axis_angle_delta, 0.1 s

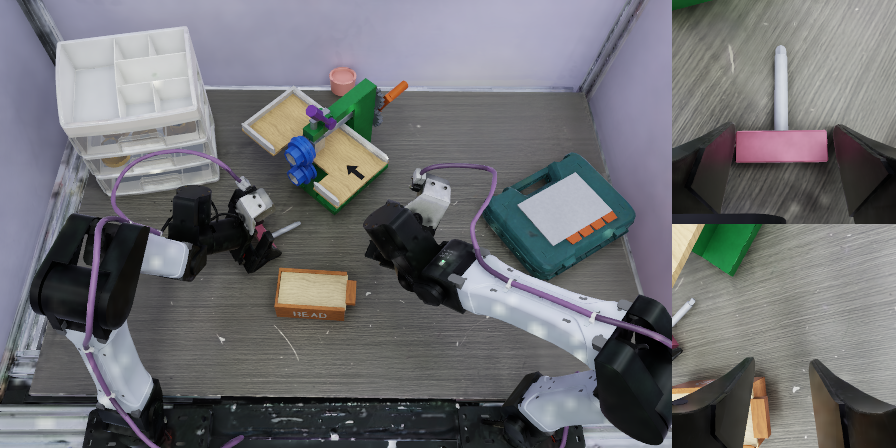R 289 -95 135, 78 4 -62, -18 -94 -28, 40. L 359 128 20, 45 -75 -47, -86 -50 -3, 73. Camera -153 4 980, 49 -1 -87, -1 -100 0

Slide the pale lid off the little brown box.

right position: -2.8 -0.5 0.3; rotation: -0.76 -0.64 -0.09 12.8; gripper: 4.0
left position: -0.4 0.1 0.1; rotation: -0.13 0.99 -0.02 0.9; gripper: 8.2
